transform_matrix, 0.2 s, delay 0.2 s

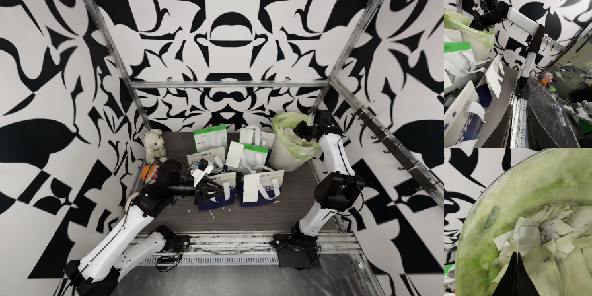R 497 -364 280, 73 13 -67, -32 -80 -51, 0. L 125 61 348, 3 -97 -23, -88 -13 45, 23. Camera -118 61 893, 63 -2 -78, -1 -100 1
right matrix: 0.607 -0.323 0.726 0.497 -0.585 -0.799 0.135 -0.364 0.537 -0.507 -0.674 0.280; gripper: 0.000
left matrix: 0.466 -0.884 0.033 0.125 -0.186 -0.134 -0.973 0.061 0.865 0.447 -0.227 0.348; gripper: 0.023

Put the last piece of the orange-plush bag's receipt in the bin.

right matrix: 0.610 -0.320 0.725 0.496 -0.581 -0.803 0.134 -0.365 0.539 -0.503 -0.676 0.282
left matrix: 0.450 -0.890 0.077 0.133 -0.169 -0.170 -0.971 0.062 0.877 0.424 -0.227 0.345; gripper: 0.022
